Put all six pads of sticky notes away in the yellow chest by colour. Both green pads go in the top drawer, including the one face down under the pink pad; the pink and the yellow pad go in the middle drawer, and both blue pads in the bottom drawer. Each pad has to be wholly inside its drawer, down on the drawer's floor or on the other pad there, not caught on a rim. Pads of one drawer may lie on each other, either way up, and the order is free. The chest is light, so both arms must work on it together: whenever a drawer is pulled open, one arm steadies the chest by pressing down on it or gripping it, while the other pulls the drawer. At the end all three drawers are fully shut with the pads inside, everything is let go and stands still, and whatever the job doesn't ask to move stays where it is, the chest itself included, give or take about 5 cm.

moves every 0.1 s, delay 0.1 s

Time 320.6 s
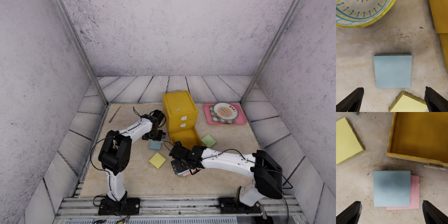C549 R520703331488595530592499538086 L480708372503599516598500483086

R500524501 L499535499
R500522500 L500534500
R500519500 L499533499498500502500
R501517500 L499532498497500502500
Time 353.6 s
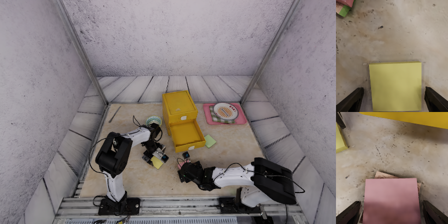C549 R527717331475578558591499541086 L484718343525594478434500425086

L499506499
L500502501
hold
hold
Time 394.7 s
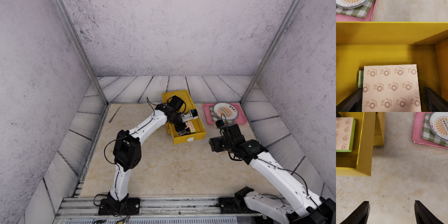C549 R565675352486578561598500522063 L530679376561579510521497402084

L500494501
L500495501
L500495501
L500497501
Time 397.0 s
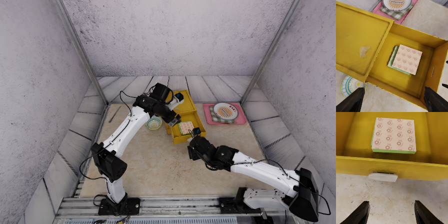C549 R536678347483571568596497526063 L507649376549577539562501421084

R485487530507503504500 L429509522491460505500
R486488541506502502500 L440513520492466505500
R485489550505501502500 L448511518493471504500
R482490557504499502500 L461509515495478503500
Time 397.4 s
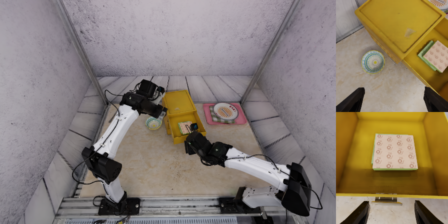C549 R533677355485568571598498522063 L486648383530581550586500449084

R479491561504498502500 L471507513496483502500
R478490563504497502500 L482507510497489502500
R478491564504497502500 L489507507497493502500
R479491558504497502500 L493508506497495502500
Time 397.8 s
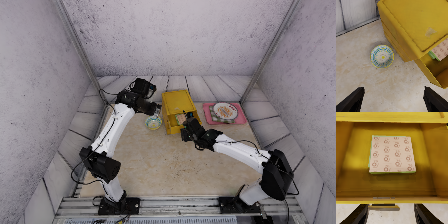C549 R529677373487569571598498520063 L479648385523582552592499460084

R480491553504497502500 L495508506497495502500
R482491543504497501500 L495508506497495502500
R484492536504497501500 L495509507497496502500
R487494528503497501500 L496510506497497502500
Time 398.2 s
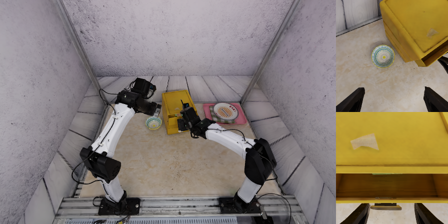C549 R525677388486568572598499520063 L478648385522582552592499462084

R489496524503498501500 L496508504498498501500
R491497517 L498503501
R493497511
R494497508
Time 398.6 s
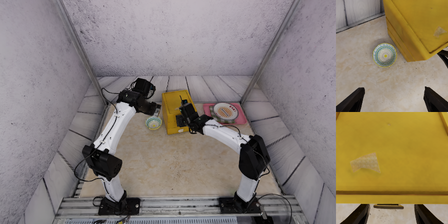C549 R524676394485567572598499521063 L477650386520584551593500464084

R494497508
R496497497
R499497486
R502497471
R507494458
R504486461504500502500
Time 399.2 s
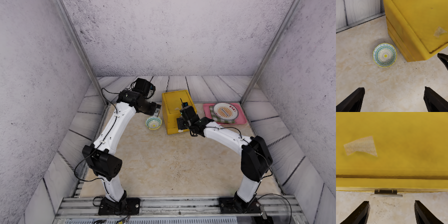C549 R525679389485569571597498522063 L477650386520584551593500464084

R504484469505501503500
R503489485504503502500
R504496493503503501500
R502497498502503500500
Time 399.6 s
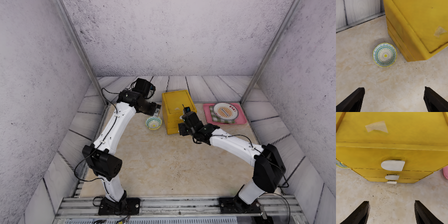C549 R526676379482567572597499524063 L477650386520584551593500464084

R502497498502503500500 L500498500
R501497498502502500500 L500498500
R501497498 L500498500
R501497498 L500497500
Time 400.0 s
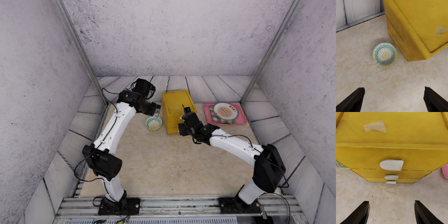C549 R526676379483567572597499523063 L477651386519584550593500464084

R501496499 L500497500
R501496500
R500497500
hold
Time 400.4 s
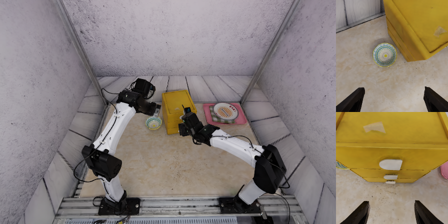C549 R527675379484566573598499522063 L477650386520584551593500464084

hold
hold
hold
hold
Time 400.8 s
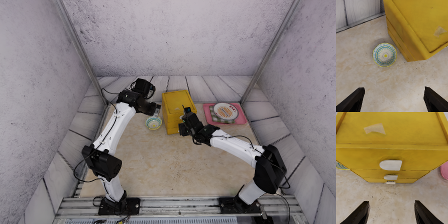C549 R527675379484566573598499522063 L477650386520584551593500464084

hold
hold
hold
hold
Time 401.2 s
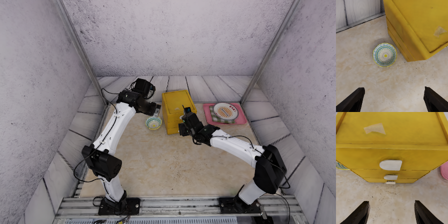C549 R527675379484566573598499522063 L477650386520584551593500464084

hold
hold
hold
hold
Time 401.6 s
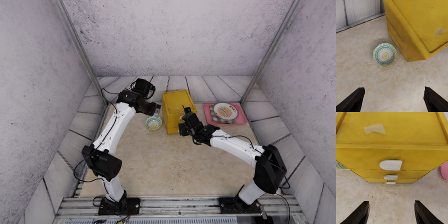C549 R527675379484566574598499522063 L477650386520584551593500464084

done
